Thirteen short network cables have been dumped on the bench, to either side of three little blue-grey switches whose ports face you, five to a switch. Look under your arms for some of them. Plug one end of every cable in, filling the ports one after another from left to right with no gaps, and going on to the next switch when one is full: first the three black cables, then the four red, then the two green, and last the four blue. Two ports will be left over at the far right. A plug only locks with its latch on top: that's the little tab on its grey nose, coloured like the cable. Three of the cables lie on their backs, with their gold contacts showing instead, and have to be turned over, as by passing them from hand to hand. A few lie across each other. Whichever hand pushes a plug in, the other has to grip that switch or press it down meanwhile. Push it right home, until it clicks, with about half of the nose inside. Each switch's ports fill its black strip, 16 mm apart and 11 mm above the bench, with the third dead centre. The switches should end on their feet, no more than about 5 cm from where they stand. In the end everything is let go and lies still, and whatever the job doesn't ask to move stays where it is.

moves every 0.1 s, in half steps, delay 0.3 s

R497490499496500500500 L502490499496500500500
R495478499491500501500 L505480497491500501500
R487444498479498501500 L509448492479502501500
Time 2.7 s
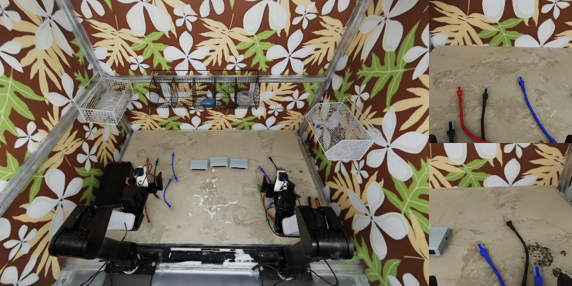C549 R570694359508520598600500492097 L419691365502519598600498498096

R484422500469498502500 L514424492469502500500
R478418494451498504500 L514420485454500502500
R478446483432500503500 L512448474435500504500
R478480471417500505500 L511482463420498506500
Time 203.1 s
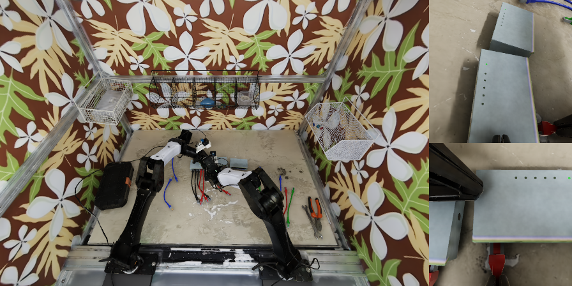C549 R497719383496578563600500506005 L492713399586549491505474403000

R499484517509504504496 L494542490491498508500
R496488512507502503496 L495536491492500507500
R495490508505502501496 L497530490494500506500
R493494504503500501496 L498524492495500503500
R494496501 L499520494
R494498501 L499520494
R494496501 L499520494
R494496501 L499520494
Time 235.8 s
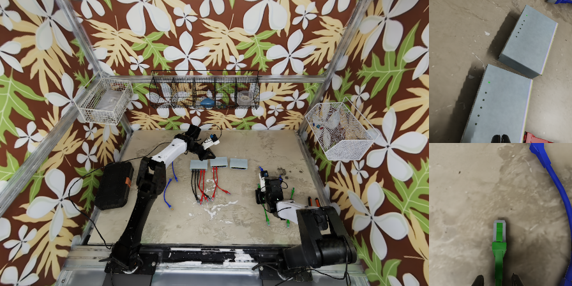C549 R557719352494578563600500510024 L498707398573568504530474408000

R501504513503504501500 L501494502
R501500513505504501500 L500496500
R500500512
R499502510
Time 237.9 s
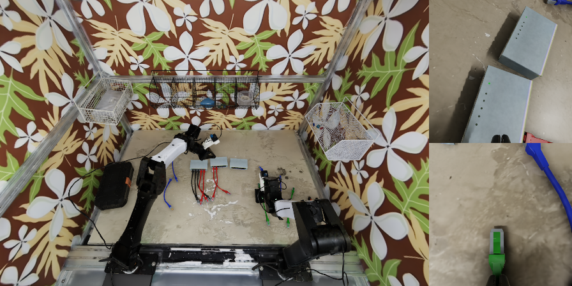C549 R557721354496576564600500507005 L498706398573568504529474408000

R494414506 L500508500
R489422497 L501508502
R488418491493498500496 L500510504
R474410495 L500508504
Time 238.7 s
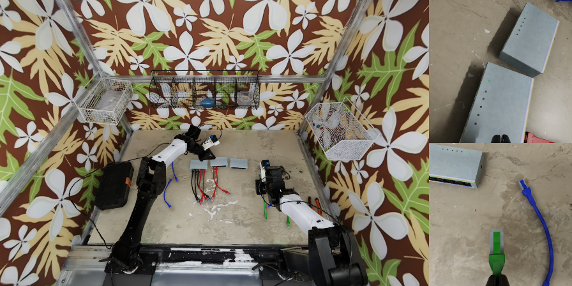C549 R554699356495575566600500508005 L498708398573568503530473408000

R453450500500510500496 L500512504
R435444509500508500496 L500514504
R452456510500508500496 L500512504
R453472512500512500496 L502514503
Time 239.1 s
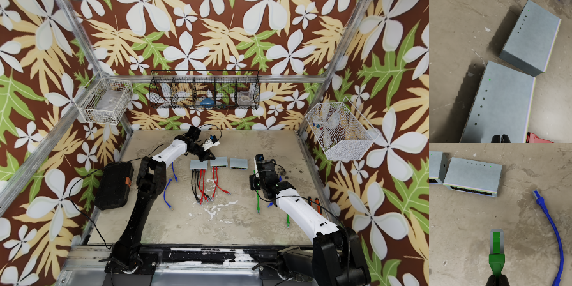C549 R545691356494576565600500509005 L498709398573568504529473408000

R448484510500512500496 L501516502
R428486513502510499496 L501516502
R449482512503510501496 L499516503
R452480517504512500496 L499514503
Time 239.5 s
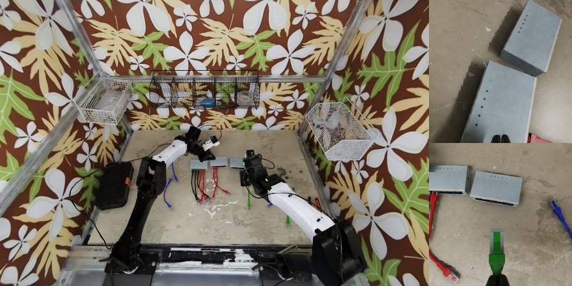C549 R535686358495576565600500508005 L498710398573568504529474408000

R449480519504512500496 L501512502
R429484522504510500496 L501514502
R447486513504508500496 L501514502
R456500517504510500496 L501512502
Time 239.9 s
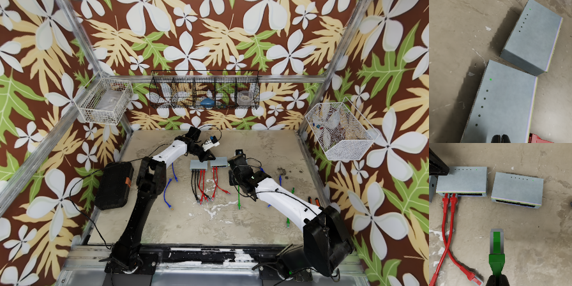C549 R524686359496576565600500507005 L498710398573568504529474408000

R458514523504512500496 L500512500
R456516524504510500496 L500512500
R463534524505508501496 L497512499
R480542528509510504496 L498510501
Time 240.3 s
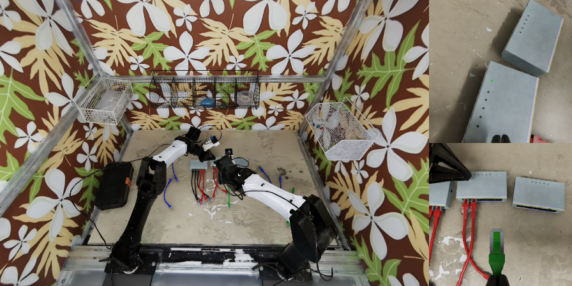C549 R514687361496576565600500506005 L498710398573568504529474408000

R486540532512510504496 L500510500
R494558529508508502496 L500508500
R502570527505506501496 L500506500
R504566526505504501496
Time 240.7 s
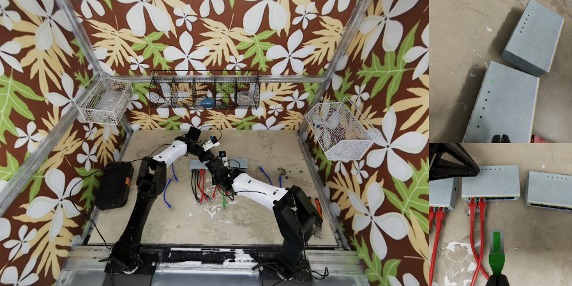C549 R507695364499576565600499502005 L498711398573568504529474408000

R505566532505504501496
R502558538 L499496503
R500552539504502502496 L499496503
R502540538
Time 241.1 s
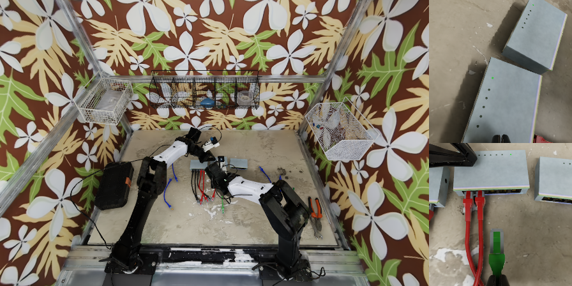C549 R506706366500576565600499501005 L498712398573568504529474408000

R499528538498498501496 L501496502
R498514539 L500496500
R494500541499498503496
R492492537
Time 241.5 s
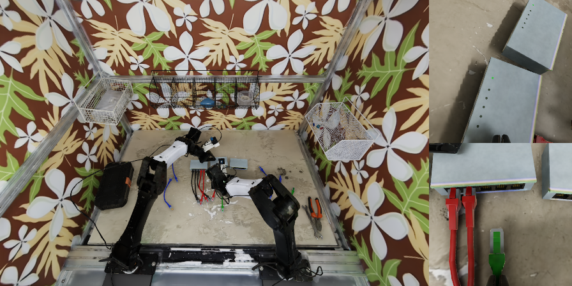C549 R507717370502576565600499499005 L498712398573568504529474408000

R493490527500496500496
R497494518
R499498514496496498496
R500500512496494498496
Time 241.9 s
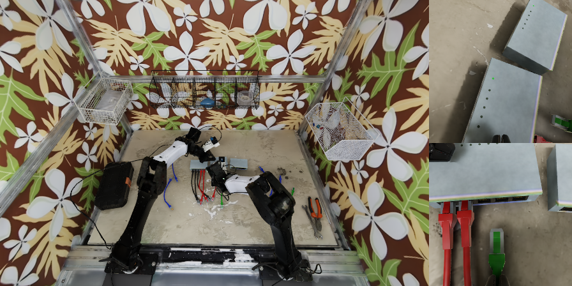C549 R507719375501576564600501498005 L498712398573568504529474408000

R500500512496494498496
R499500510498494497496
R497498511498492497496
R497498511498492497496
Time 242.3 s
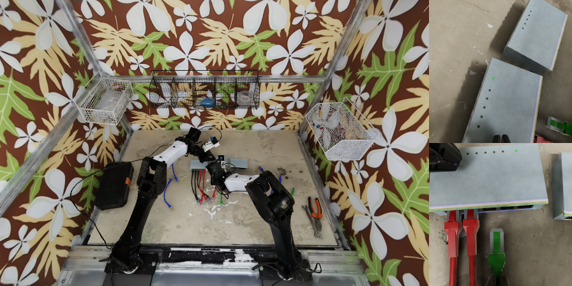C549 R506719376500577564600501499005 L498712398573568504529474408000

R498498513498492497496
R497498514499492498496
R497498514499494498496
R497498514499494498496
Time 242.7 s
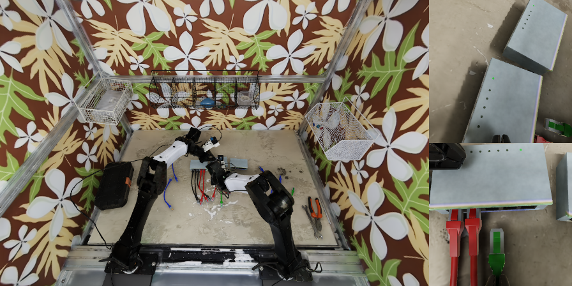C549 R505719376498577564600501501005 L498712398573568504529474408000

R497496514501494497496
R498494515501494497496
R499494514
R500494516
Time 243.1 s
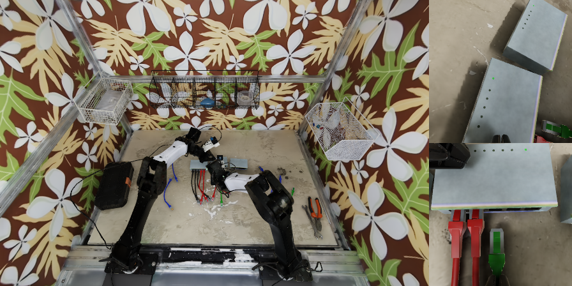C549 R505719376498577563600500503005 L498712398573568504529474408000

R500496516
R500496516
R499496514
R498494513
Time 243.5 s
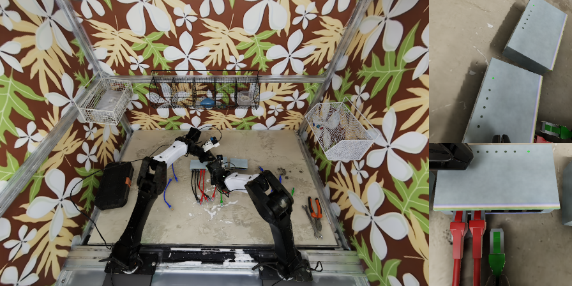C549 R505719377497577563600500505005 L498712398573568504529474408000

R498494513
R499494510 L501496502
R500498504 L501496502
L501496502
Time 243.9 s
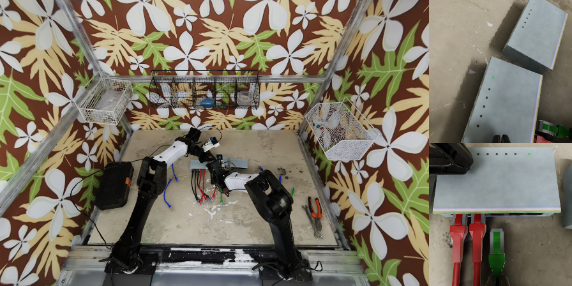C549 R505719378497577563600500505005 L498712398573568504530474408000

R502504496 L501496502
R502504496 L501496502
L501496502
L501496502
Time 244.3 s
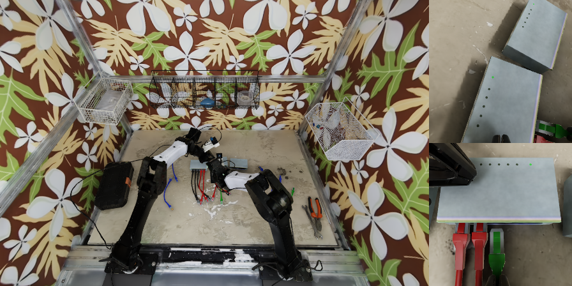C549 R504718379496577564600500506005 L498712398573568504530474408000

L501496502
L501496502
R500500500 L501496502
R501502502 L501496502
L501496502
L499496503
L499496503
R500500504 L501496502
R500500504
R500498504
